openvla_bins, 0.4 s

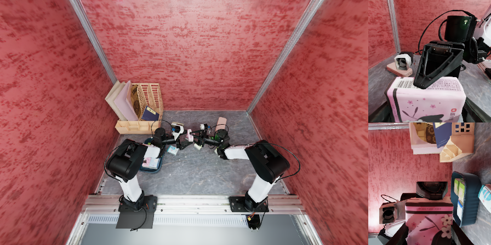R 46 84 720, -96 -20 18, 1 65 76, 44. L 33 93 719, 98 -12 14, 18 74 -65, 79. Camera 797, 1 -63 -77

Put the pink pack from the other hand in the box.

128 129 128 128 127 127 114 128 128 128 128 128 128 196
